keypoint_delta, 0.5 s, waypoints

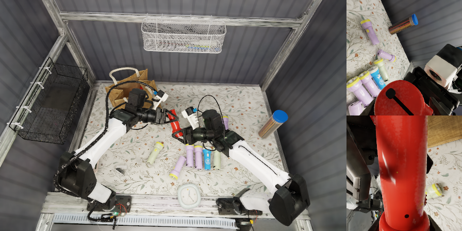R 21 733 356, -86 46 23, 50 66 55, 45. L 3 694 409, 94 33 2, 31 -86 -41, 58. Camera 968, 0 85 53, 100 0 0

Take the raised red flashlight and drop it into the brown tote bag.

R501500500522530525476470474 L502501501497510516502488504
